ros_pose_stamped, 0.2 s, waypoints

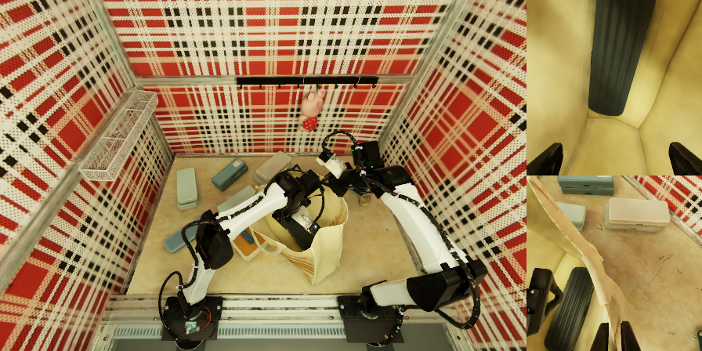R 344 -160 292, 51 46 -73, 74 -67 10, 9. L 279 -48 173, 21 -12 -97, -66 71 -23, 81. Camera -118 57 886, 63 0 -77, 0 -100 -1
right_pose: {position: {x: 0.3438, y: -0.1599, z: 0.2924}, orientation: {x: -0.843, y: -0.393, z: -0.351, w: 0.107}}
right_gripper: {position: 0.0089}
left_pose: {position: {x: 0.2785, y: -0.0479, z: 0.1727}, orientation: {x: -0.366, y: 0.923, z: -0.095, w: 0.075}}
left_gripper: {position: 0.0813}

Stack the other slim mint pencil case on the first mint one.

right_pose: {position: {x: 0.3436, y: -0.1599, z: 0.2924}, orientation: {x: -0.844, y: -0.392, z: -0.351, w: 0.107}}
right_gripper: {position: 0.0000}
left_pose: {position: {x: 0.2842, y: -0.0657, z: 0.1416}, orientation: {x: -0.338, y: 0.932, z: -0.083, w: 0.098}}
left_gripper: {position: 0.0815}
